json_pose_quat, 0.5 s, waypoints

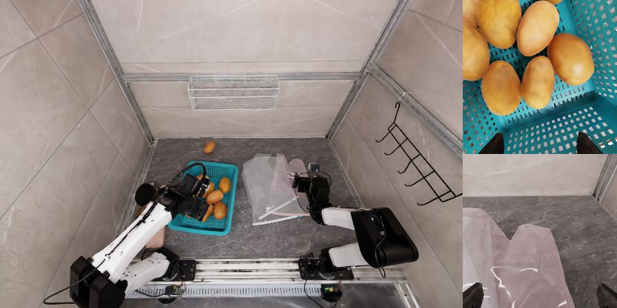R 374 -300 122, 94 -13 -32, -12 -99 5, 92. L 198 195 151, 31 -16 -94, -46 -89 0, 59. Camera -128 60 879, 65 0 -76, -1 -100 -1
{"right": {"position": [0.374, -0.300, 0.122], "rotation": [0.055, 0.811, -0.038, 0.581], "gripper": 0.092}, "left": {"position": [0.198, 0.195, 0.151], "rotation": [0.041, 0.956, -0.234, 0.174], "gripper": 0.059}}

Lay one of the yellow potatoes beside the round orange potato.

{"left": {"position": [0.212, 0.187, 0.066], "rotation": [0.045, 0.955, -0.233, 0.175]}}
